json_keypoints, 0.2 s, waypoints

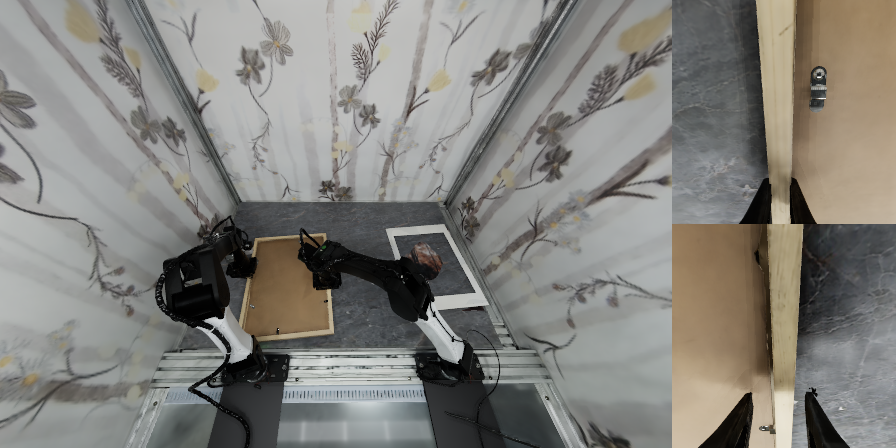R 256 85 35, 0 0 -100, 9 -100 0, 36. L 307 406 26, -1 0 -100, 8 -100 0, 14. Camera -55 61 802, 63 -1 -77, -1 -100 1
{"right": {"points": [256.1, 85.2, 154.7, 253.3, 113.0, 34.6, 258.2, 57.1, 34.7]}, "left": {"points": [309.1, 405.8, 146.4, 308.7, 389.0, 26.4, 305.9, 422.6, 26.5]}}

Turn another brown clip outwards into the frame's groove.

{"right": {"points": [255.5, 85.3, 151.0, 252.2, 112.2, 30.8, 257.2, 56.2, 31.3]}, "left": {"points": [308.1, 404.5, 146.6, 306.5, 391.1, 26.9, 304.5, 411.0, 26.4]}}
